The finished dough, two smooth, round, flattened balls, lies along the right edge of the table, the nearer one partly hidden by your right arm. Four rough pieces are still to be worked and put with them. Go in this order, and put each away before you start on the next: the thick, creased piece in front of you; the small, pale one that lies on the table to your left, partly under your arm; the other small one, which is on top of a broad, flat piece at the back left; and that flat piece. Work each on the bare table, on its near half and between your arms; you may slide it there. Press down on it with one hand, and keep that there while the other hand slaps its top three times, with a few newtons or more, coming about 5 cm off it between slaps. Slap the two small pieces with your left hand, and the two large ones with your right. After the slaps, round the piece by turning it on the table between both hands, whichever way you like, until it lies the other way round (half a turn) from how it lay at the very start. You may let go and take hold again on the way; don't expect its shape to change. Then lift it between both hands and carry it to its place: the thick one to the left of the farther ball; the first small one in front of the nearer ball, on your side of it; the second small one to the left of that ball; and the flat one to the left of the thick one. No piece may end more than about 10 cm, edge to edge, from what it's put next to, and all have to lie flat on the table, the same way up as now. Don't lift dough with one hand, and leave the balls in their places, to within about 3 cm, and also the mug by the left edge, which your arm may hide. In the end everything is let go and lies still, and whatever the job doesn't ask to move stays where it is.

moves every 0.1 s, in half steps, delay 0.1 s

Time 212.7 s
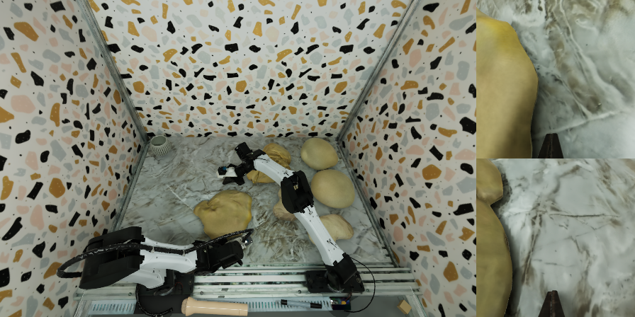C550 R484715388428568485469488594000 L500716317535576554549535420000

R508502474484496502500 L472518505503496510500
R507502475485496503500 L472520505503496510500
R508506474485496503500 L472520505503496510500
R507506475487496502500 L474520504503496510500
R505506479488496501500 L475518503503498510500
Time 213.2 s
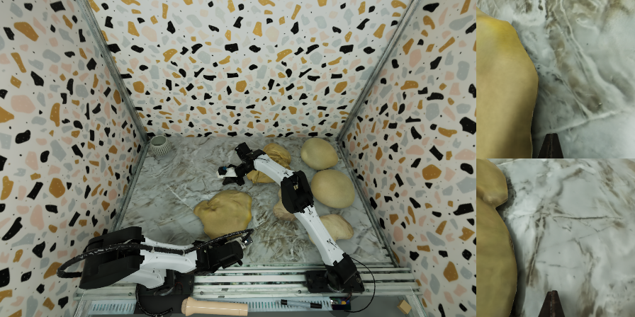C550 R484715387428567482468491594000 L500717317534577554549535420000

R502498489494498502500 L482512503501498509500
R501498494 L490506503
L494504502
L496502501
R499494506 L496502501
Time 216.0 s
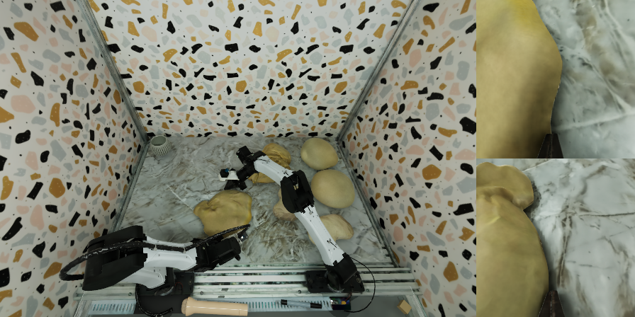C550 R486716381428564472466503594000 L494719321527578557553538424000

R508536381446488480500 L473474549525478504500
R509536383446488480500 L473476549525478504500
R507536384448488479500 L473476549525478504500
R507534384448488479500 L473476549525478504500
R507536384448488479500 L473474549525478504500
R507536384448488479500 L473474549525478504500
R507534384448488479500 L473476549525478504500
R507536384448488479500 L473476549525478504500
R499502390449486490500 L484444563533472494500
R490468394450486499500 L497412578543464484500
R496464402453490497500 L497416574537470486500
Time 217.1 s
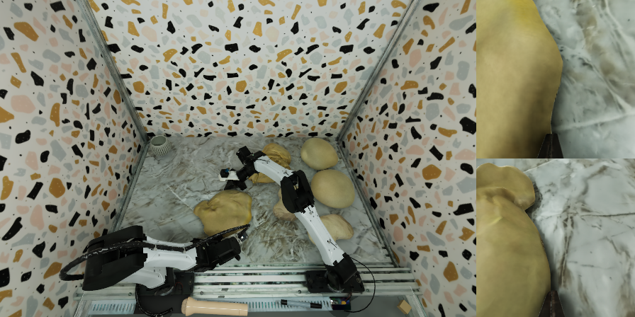C550 R487716380428564471466504594000 L494719321526578557553538424000

R499462410460494496500 L498422573531478488500
R504466413462498495500 L504418574524482482500
R511468416464500494500 L511414576519488479500
R511468413463502493500 L516406584519490472500
R510470411464502491500 L526396590520492466500
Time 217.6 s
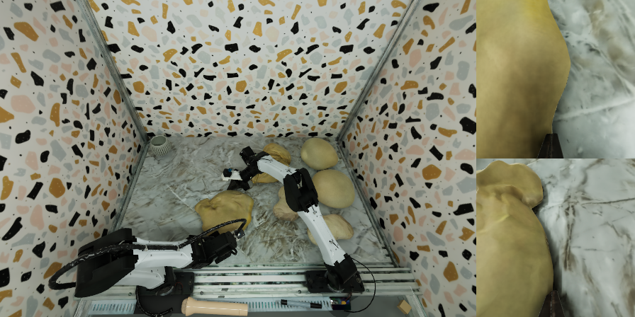C550 R491716380429565474471507595000 L491719321526582551552532421000

R511470406464502491500 L532388595524492458500
R510470404463502493500 L538382604528492453500
R507468401464502494500 L540380607531494448500
R506470399464500494500 L541378611536494444500
R502468397465500496500 L542370620544496441500
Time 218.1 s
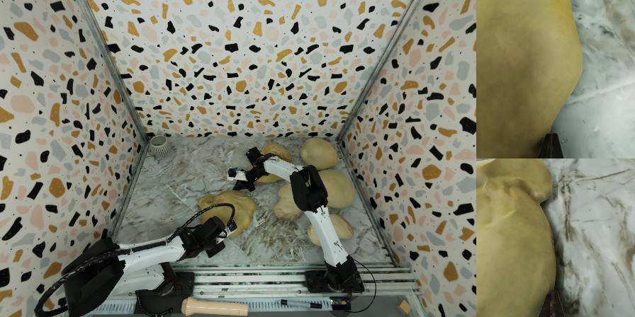C550 R498716380431570481483509598000 L486718322532588536552515416000

R498468395464498499500 L546362625550498439500
R496468395466498500500 L546356632558500436500
R491468395467496502500 L547348636565500436500
R486466395469496505500 L544350636568504436500
R482466397470494507500 L542350637572506439500
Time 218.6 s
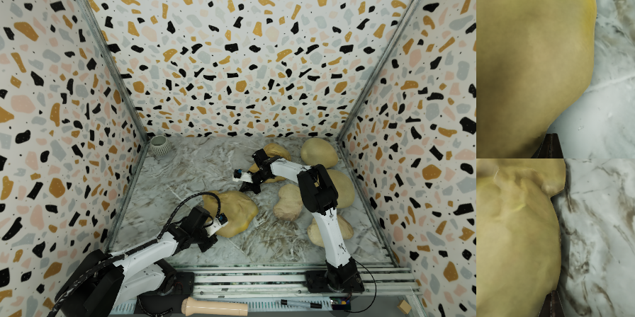C550 R506716378434574488494511599000 L481717324544585528556498417000

R481466398471494508500 L539356637574508439500
R477464400473494507500 L537362636576512441500
R475464404474494509500 L532366633579514443500
R475464404477494509500 L526368629583516445500
R468460407481494514500 L515382623584514449500
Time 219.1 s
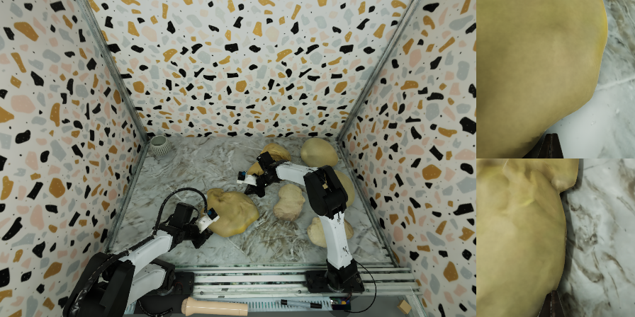C550 R511715375437577494503511599000 L478716327558578526557485419000

R462458409483492517500 L506394614580514454500
R445452407489490523500 L497396616579514465500
R431446407497488527500 L488398617577512477500
R426442408504488526500 L486402614576514482500
R422440413509488530500 L488406607573518482500
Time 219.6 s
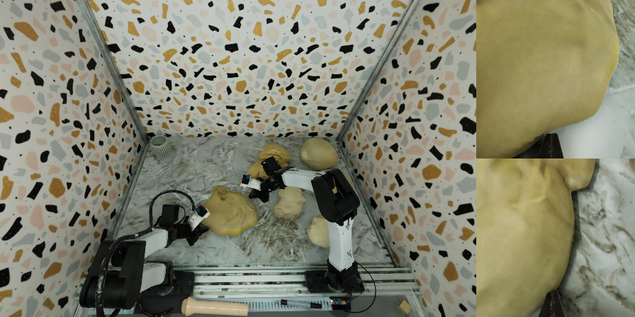C550 R517715369440580503515508599000 L473716332570564532556479420000

R417434419513488532500 L492410602572522480500
R412428426519488536500 L491414600569522480500
R404420431524488540500 L493420596568524478500
R397412436527486545500 L497424591567526476500
R389400442533488550500 L503426586565532473500
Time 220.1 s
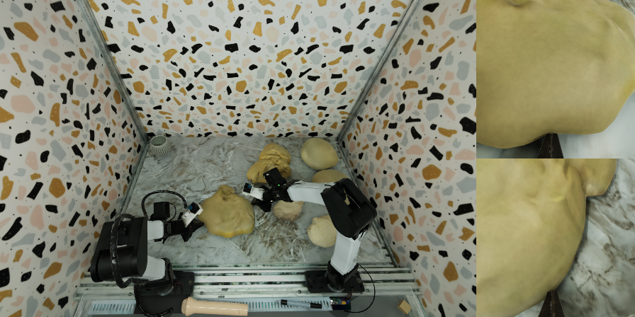C550 R519714360444581517525497597000 L467717338573558537555482419000

R382388449539488554500 L509428577562534470500
R378378455543492560500 L518432566555538463500
R373366461547494562500 L527438552547538459500
R376358471550498565500 L548440539536544457500
R378350482554502567500 L563444526524546458500
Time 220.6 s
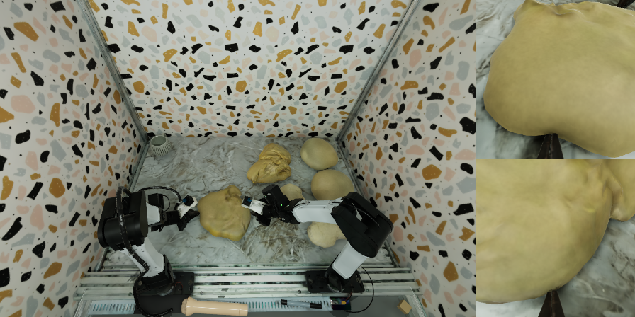C550 R518714347444578530533487594000 L461718351577551539548494413000

R381344492555506569500 L574444518515548459500
R383338498555510573500 L583446509506548461500
R386338503552514576500 L590448502501546460500
R389338506552518579500 L594448497496546461500
R391346510547522579500 L597452487492544461500
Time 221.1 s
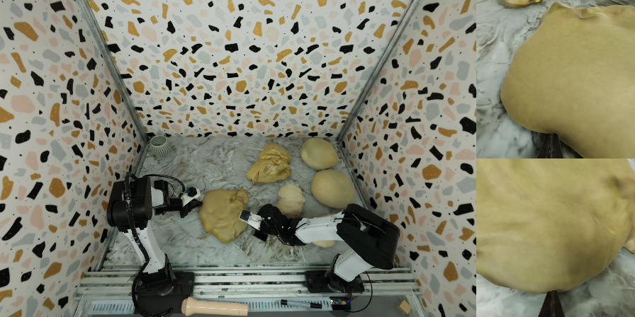C550 R515713336443570543539477589000 L464717362582549529532503405000

R397356510543524577500 L599454483487544462500
R400362515540528580500 L601456476484542465500
R405366519537532579500 L601460472481542467500
R411374520533530577500 L601462466479540468500
R417384518530528572500 L600466460475538469500
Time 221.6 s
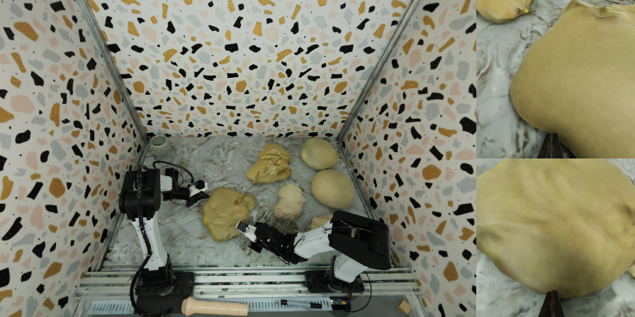C550 R510714328442560555548471583000 L472717370585550515513508401000

R420390523526524567500 L591468452473532470500
R425396527523522562500 L585468446472528471500
R449434505512510541500 L549476469483516480500
R470474482501496519500 L520484498497508490500
R491494464497488507500 L498480511503500493500
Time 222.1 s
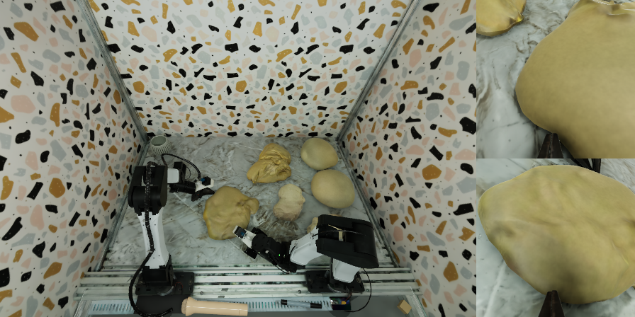C550 R507714325441553560554471579000 L477717374585551508502511401000

R511512450492484496500 L482474526508496497500
R520506459495486489500 L479458522505494496500
R522500472497488485500 L481446514505494496500
R515484497496486481500 L483444483496494498500
R515478511495484476500 L485442459492494499500
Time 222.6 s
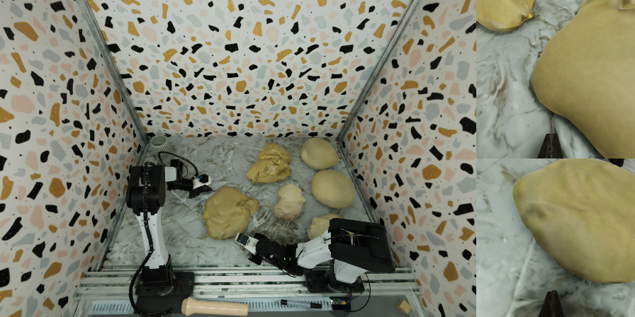C550 R509713318437559551544474586000 L473715378584553512505515401000

R526480536488478469500 L479448426487492502500
R531480549480474465500 L471458402482488506500
R538480566472470468500 L465466383480484507500
R542480568465468471500 L460470376479480508500
R540488572463468483500 L462480379479478508500
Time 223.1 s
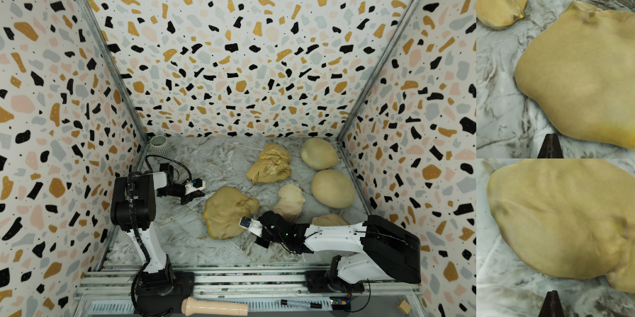C550 R516706331442572539534477591000 L466708364579559516512511401000

R534496571463470493500 L467488383477478506500
R528510566467476499500 L476496402480480502500
R523512562474480504500 L481500415483480500500
R506516550486484508500 L492514441486486498500
R493522545494490509500 L502524459488492494500
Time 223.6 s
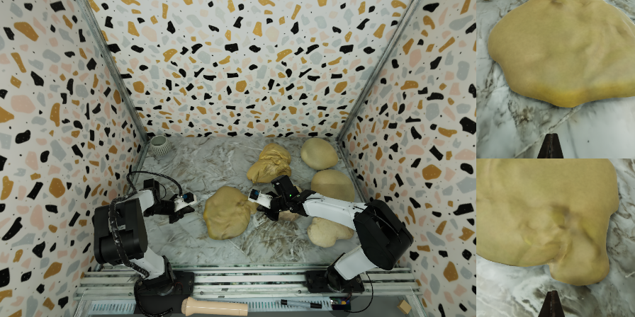C550 R525703350442578521528495596000 L457707346572566523525506403000

R488524521495492504500 L512518476490498493500
R488518511498496501500 L513506488493500490500
R488504514 L511498492493500490500
R488502514 L513498491493500490500
R488502514 L513498491493500490500
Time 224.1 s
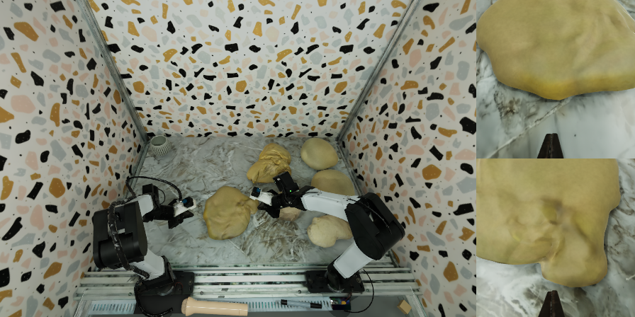C550 R525706351440578517526499597000 L457709343571567523527505404000

R489502515 L513496491493500490500
R489502515 L513496491493500490500
R489502515 L513496491493500490500
R488502514 L511494492496500491500
R493504510 L511494495497500492500
R495502506 L508494497498500494500
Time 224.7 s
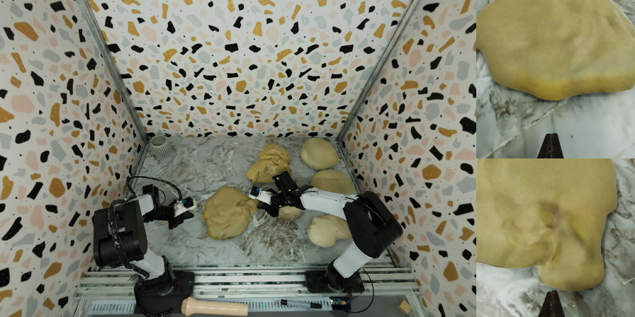C550 R525706353440578517525498597000 L458709342572566522527502404000

L506496498
hold
hold
hold
hold
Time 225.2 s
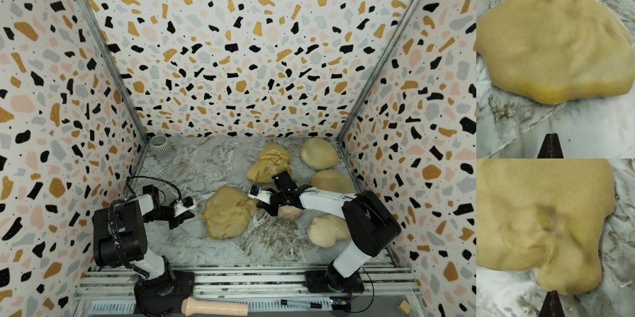C550 R524706353439578518525498597000 L458709342573565521527501404000

R533508508494498485540 L509498516503506498540
R564514518490494473540 L518494532508510497540
R551512523495496476540 L517498534509512499540
R529516513499496486540 L510500537512510499540
R514538485496496488539 L504516522510506500540
R511554475493494487520 L504528509506504501521
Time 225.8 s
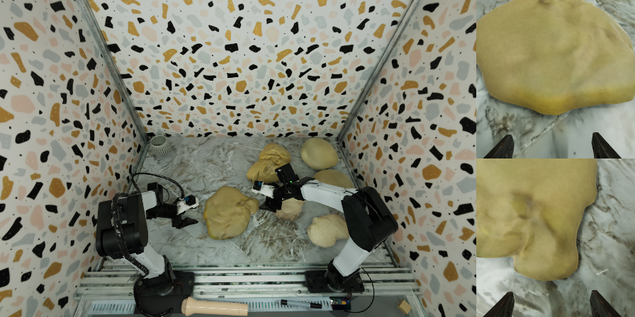C550 R529705359444581517523496597074 L461710344576563517523498403074

R512558472493496487500 L505530506507504503500
R515558472492498486500 L504532502505504504500
R515548477493500487500 L501528504504504505500
R516538484495502489500 L497524507504502505500
R493526500500506493500 L509522513502504513500
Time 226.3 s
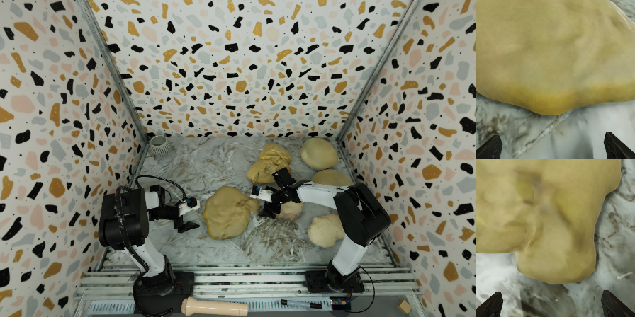C550 R528712357446583513520498598086 L462715343576563515522497403087

R471518514502508496500 L523524518501506519500
R465528513499506496500 L532530514499508523500
R468532511498506494500 L527536510497506527500
R480530502495504494500 L515532507498504521500
R487526489494502492500 L507528503499504516500
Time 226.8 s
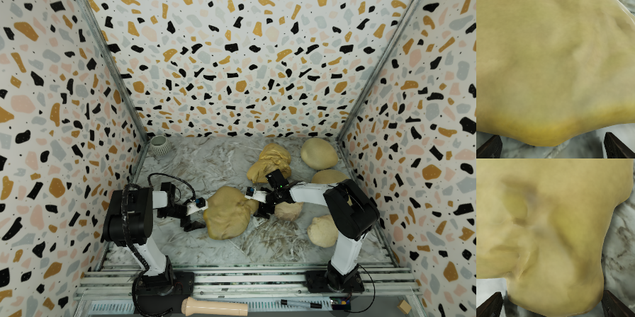C550 R523716358446583512520499598086 L468718344573567510516497401087

R476512480494498502500 L514514502502504506500
R460502475493492510500 L521504502502506499500
R444494467491486519500 L528498502504508495500
R430484457490482524500 L538492502507510490500
R431484459490482524500 L537492503506510491500
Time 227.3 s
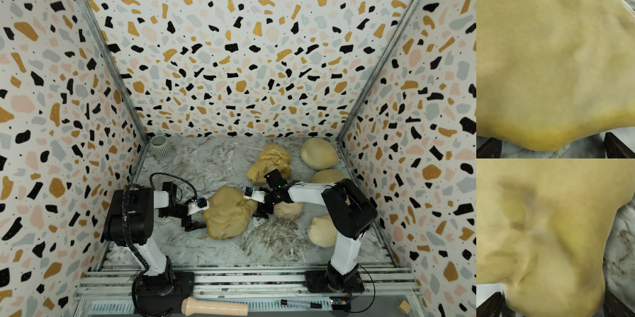C550 R522717358447584512520498598086 L469718344573568510516497401087

R431486459490482524500 L536492501506510491500
R432486460490482524500 L536492501507510490500
R432486460490482524500 L536492501507510490500
R432486460490482524500 L536492501507510490500
R432486460490482524500 L536492501507510490500
R432486460490482524500 L536494501507510490500
R434486459490482524500 L536494501507510490500
R416460462493478532495 L537478507514510478495
R400436464498472541495 L541462512519512464495
R391412472505470548495 L544446517521512460495
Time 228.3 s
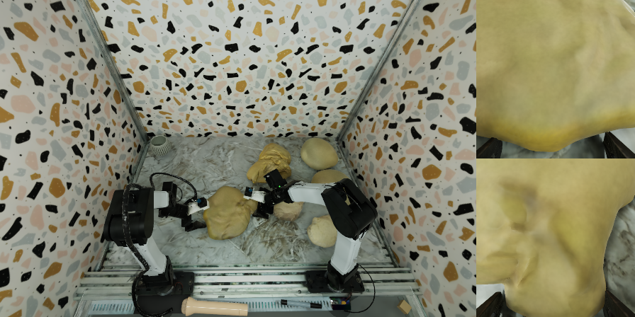C550 R522717358447584512520498598085 L469718344573568510517496401085

R383386481513468555509 L548430519522512455495
R381370482514468557500 L551408520523512454495
R380356481513466559500 L554386523524512448495
R384344475512466558500 L552372521523510449495
R387334473512466558500 L553360519521510450495
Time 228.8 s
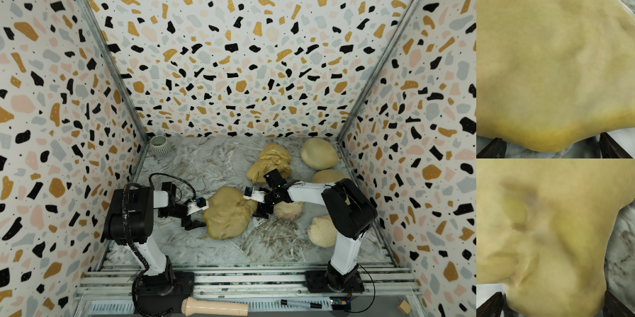C550 R522716358448584511520499598085 L469718344574566510516497401078

R387318473513466559500 L552346521523508449495
R388302478517466562500 L553338526525508450495
R386302481521468564500 L553344533531508451500
R383306485522466565500 L553352536534510451500
R385324484521466564500 L553370533533510449500
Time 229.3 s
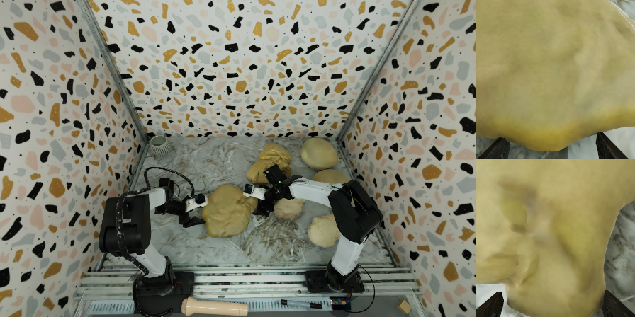C550 R522709357448585509519501598085 L469709343575566509516496401073

R385336484521466564500 L553384533531510451500
R386344481521466564500 L552390531531510451500
R386344481521466564500 L553390533531510451500
R386346481521466564500 L553390533534510451500
R386344481521466564500 L555390535534510451500
R386344481521466564500 L555390535534510451500
R386344481521466564500 L553390533534510451500
R380352491520466565500 L550396538528510450500
R373362498518466566500 L547404545524510448500
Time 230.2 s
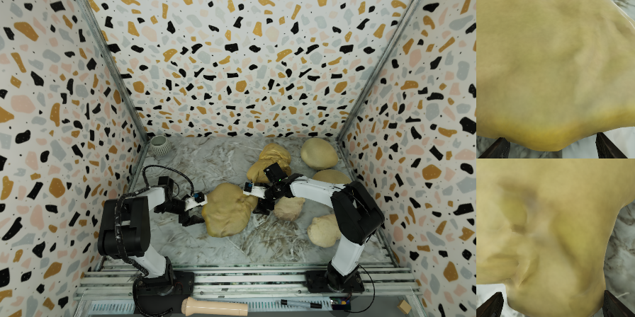C550 R522707357448585509519501598085 L469707344575566509516495401073

R365356514519466568500 L538404559524508448500
R359356527520466569500 L532408568523508449500
R352356540520466572500 L526406580524506451500
R346352547520466572500 L520404586522506452500
R337352554518464573500 L513402597518504453500
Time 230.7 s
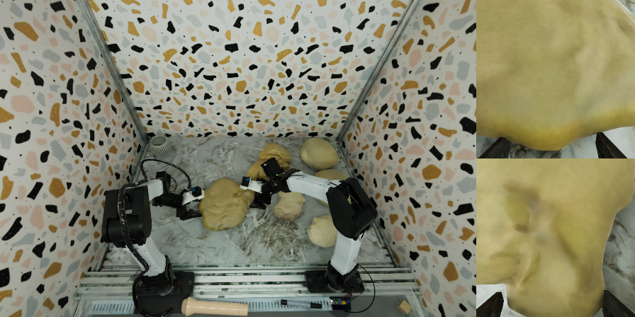C550 R518705365446583511520499598085 L464707351575566508516495401073

R329352557517462574500 L509404605516502454500
R325354562515460573500 L509402615513502453500
R326354559513460569500 L514402618510502456500
R335354555514458567500 L527400623510504456500
R343352549514458564500 L541398621508506457500
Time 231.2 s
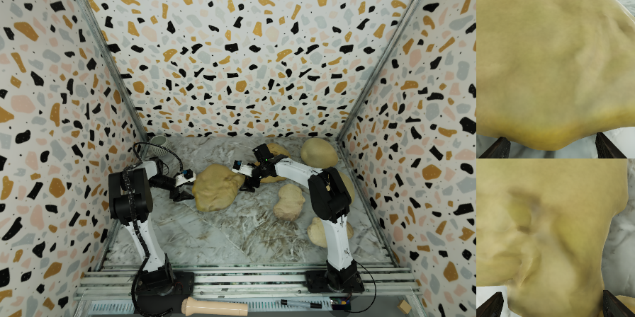C550 R506704386440578514520497598085 L453706373575565510516497401072

R350350532514456564500 L554398606508508457500
R353350515513456562500 L561398592508508457500
R358352491512456561500 L568398570508506457500
R359350476512456558500 L574398558508508457500
R361350462512454558500 L579398544510508459500
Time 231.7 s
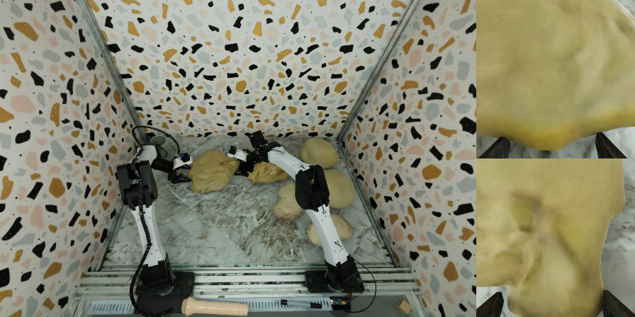C550 R500703407436575517521495598085 L447706394575565510515499401072

R362348456514454557500 L581398538510508459500
R364346448517454557500 L584400528512508459500
R365344442518454559500 L586400524512508459500
R364350438521454559500 L587420518515508459500
R362358439523454560500 L589438517515508459500
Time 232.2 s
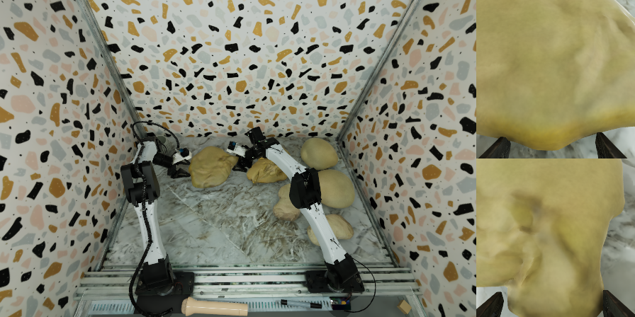C550 R499703412435574518521495598085 L446705400575565510515499401072

R362378439523454560500 L588452516515508459500
R362398439522454558500 L589466517515508459500
R370414443520458555500 L584474514514506461500
R378418450519460550500 L577472514513506463500
R395436460515468541500 L563476512512504472500
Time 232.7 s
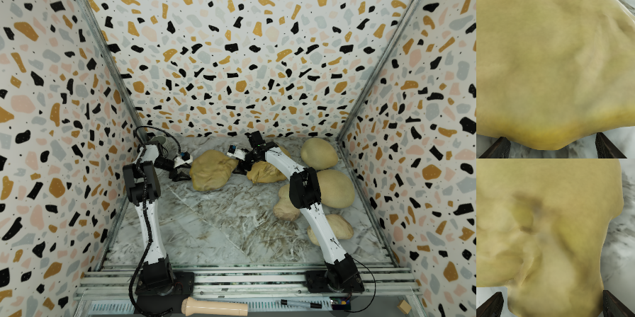C550 R499710412434574517521496598085 L446714399575565509515497401072

R415454470511476532500 L550482511509504479500
R442478471502484520500 L534492505505502489500
R470502475496492508500 L516504501500502497500
R494486492500500503500 L494500499501500504500
R517476507503508498500 L475498496500498510500
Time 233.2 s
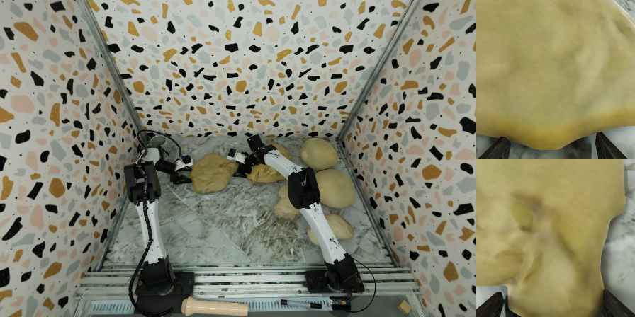C550 R499715412435574516521497598085 L446718399575565509515497401072

R522470506504508499500 L470482492498496511500
R527462503504508499500 L466466487497496510500
R525452494502506499500 L466452490500496510500
R525444484498506497500 L463436493500494510500
R517430490 L470430499504496509500
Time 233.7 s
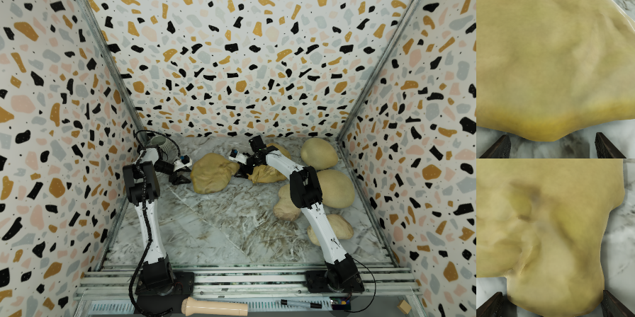C550 R501716411435574516522498598084 L444717398575565508516494402072

R513420493501504502500 L476428505507498510500
R500500500500500500500 L500500500500500500500
R500500500 L500500500
hold
hold
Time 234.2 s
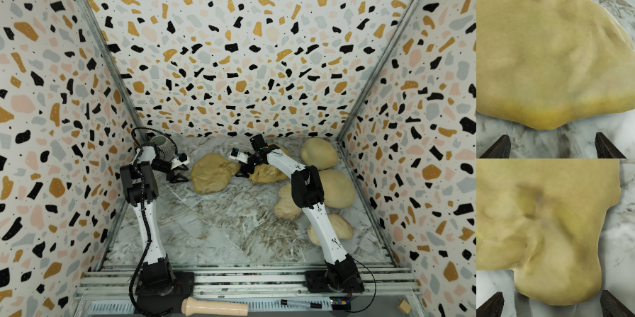C550 R502714411436575516522498597084 L443713397575565509518493402072

hold
R502502496
R504502495
R503502493
R502500496
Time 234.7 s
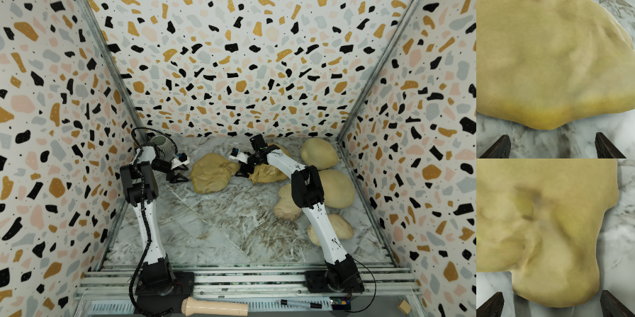C550 R502714411435574517522498597084 L443714397575565509518493402072

R502496499
R500494500
R502494499
R500494500
R500494500
R500494500
R500494500
R514482495498502497514 L489488491497496502515
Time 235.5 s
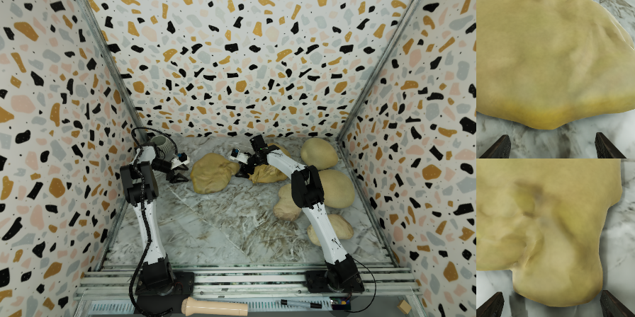C550 R502715411436575516522498597084 L443713397575565509518493402072

R526468491496506495500 L477478482494490505515
R528440485500510493496 L468458473491482511509
R526410481505514494492 L459436468491476519500
R528384475509522496500 L465402461495468531500
R534376468510530497500 L473382455495462538500
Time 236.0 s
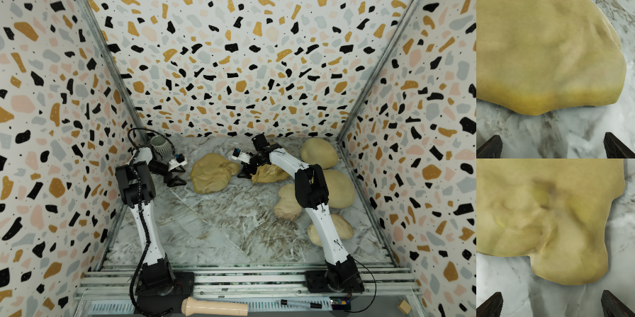C550 R506709406438577515525501597086 L440711392573567509526484405086

R542388460508534497500 L486382446494462539500
R542400460508534497500 L491392447494462536500
R537424466505530496500 L492418454495466531500
R532442472505526496500 L494440457496470525500
R524462485503520498500 L495458472500478520500
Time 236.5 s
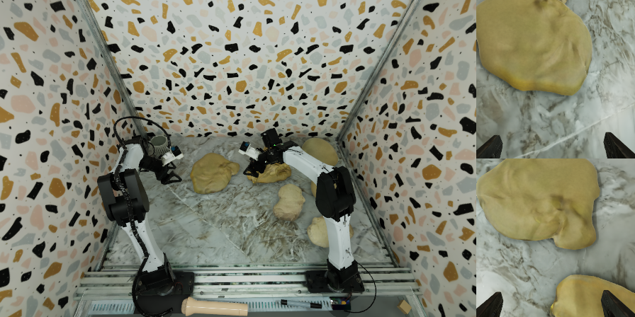C550 R514688395441577526539499592086 L438689382558579520548487414086

R519476489503516498500 L492468479502484516500
R511488502503510498500 L491480491505492514500
R507496507505508496500 L493488497505498511500
R504496512505506496500 L494494499507500510500
R504496512505506496500 L494492499507500510500
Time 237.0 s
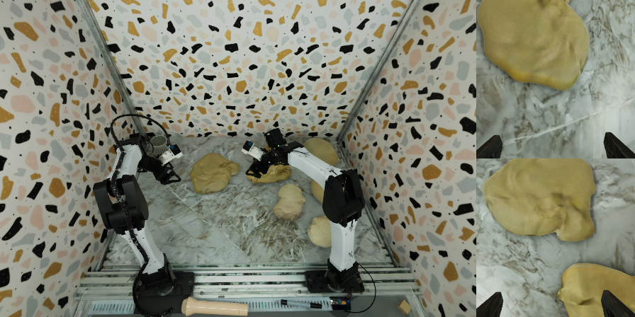C550 R517685392443577528543500590086 L438685379553582522555487418086

R504496512505506496500 L494494499507500510500
R504496512505506496500 L494494499507500510500
R504496512505506496500 L494494499507500510500
R503494510505506496500 L496492501506500508500
R501494509 L497490502506500505500
R499494506 L500494503
R496492505
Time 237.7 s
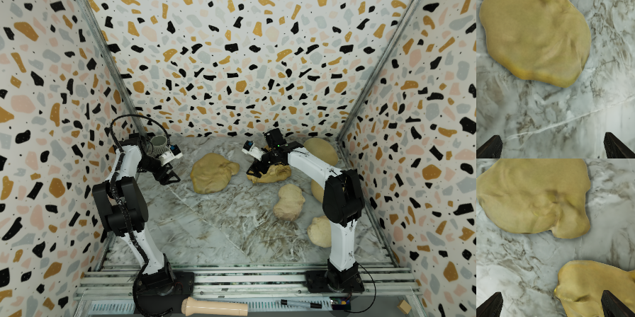C550 R518685393445578530546498589086 L437684379551583524556490418086

R495492504
R497492502
R497492502
R498494501
R498494501
R498494501
R498494501
R500496500
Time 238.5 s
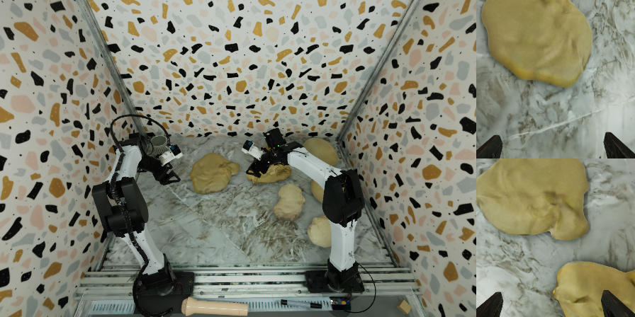C550 R517685393445578531546497589086 L437684379550583525556491417086

hold
hold
hold
hold
hold
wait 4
